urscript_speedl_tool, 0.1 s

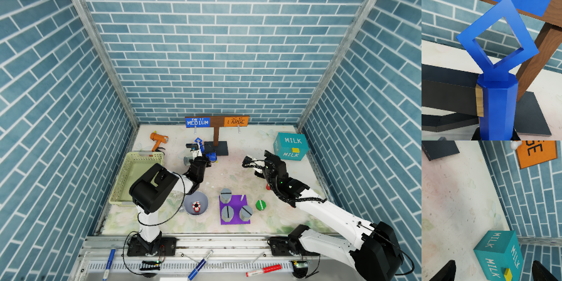R 250 675 457, 0 42 91, 34 -85 40, 72. L -39 765 556, 9 24 97, 96 -28 -2, 23. Camera 883, 1 77 64, 100 -1 0

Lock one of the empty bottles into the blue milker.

speedl(in_tool([0.000, 0.000, 0.000, 0.00, 0.00, 0.00]), a=5) # right
rq_move(60) # right
speedl(in_tool([-0.031, -0.004, 0.022, -0.01, -0.01, 0.03]), a=5) # left
rq_move(255) # left
